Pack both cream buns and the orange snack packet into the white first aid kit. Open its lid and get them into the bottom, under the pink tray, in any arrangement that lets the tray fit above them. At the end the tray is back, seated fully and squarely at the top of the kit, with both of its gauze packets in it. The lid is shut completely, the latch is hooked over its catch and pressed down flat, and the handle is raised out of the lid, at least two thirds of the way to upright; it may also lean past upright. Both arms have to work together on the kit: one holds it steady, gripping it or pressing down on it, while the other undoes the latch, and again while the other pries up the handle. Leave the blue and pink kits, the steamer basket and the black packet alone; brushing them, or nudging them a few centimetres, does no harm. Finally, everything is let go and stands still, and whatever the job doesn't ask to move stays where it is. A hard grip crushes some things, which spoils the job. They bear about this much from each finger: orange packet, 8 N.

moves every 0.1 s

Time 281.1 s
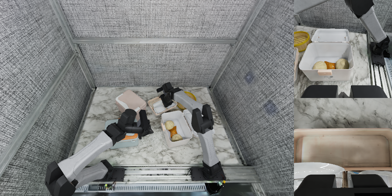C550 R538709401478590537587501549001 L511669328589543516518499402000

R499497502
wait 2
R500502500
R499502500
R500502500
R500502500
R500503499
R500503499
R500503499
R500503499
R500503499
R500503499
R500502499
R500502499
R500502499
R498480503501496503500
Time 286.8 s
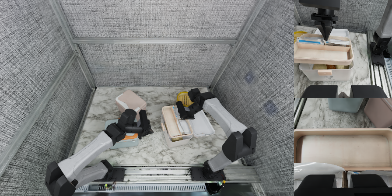C550 R558682355446584497480491597001 L511669328589543516518499402000

R498501497
hold
hold
hold
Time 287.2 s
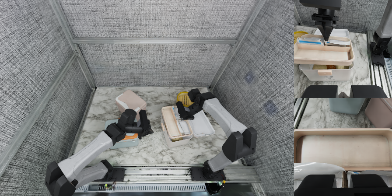C550 R557682354445583496479491597001 L511669328589543516518499402000

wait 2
R501505500
R501510500
R500514500
R500514500
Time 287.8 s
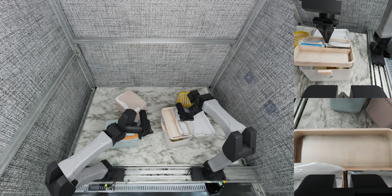C550 R557685354445583495479491597001 L511669328589543516518499402000

R501509500
R501503501
R500500502
R502500501
R505500499
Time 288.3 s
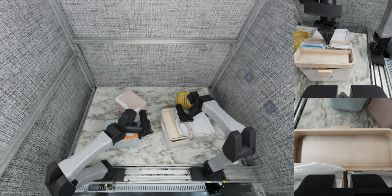C550 R558687353445583495479492597001 L511669328589543516518499402000

R506500498
R507500498
R508501498
R508501498
